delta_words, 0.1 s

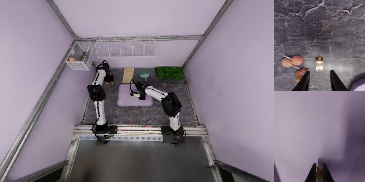R 21 822 320, -16 99 4, 4 -4 100, 14. L -324 806 519, 0 99 10, 99 -1 14, 35. Camera 850, -2 90 44, 100 3 0

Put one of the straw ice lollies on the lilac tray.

R down 8 near 1 tipnear 1 cw 2 close 2 L right 5 down 31 near 3 tipnear 3 cw 1 close 1
